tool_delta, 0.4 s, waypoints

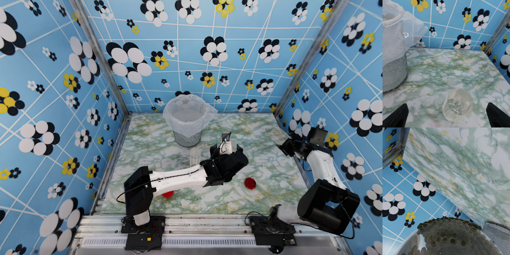R 488 701 479, -13 66 74, -66 49 -57, 64. L 165 624 399, 24 34 91, 96 -19 -18, 92. Camera 881, 0 77 64, 100 0 0

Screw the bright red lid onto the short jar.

R500500500500500500459 L523379434514473467501
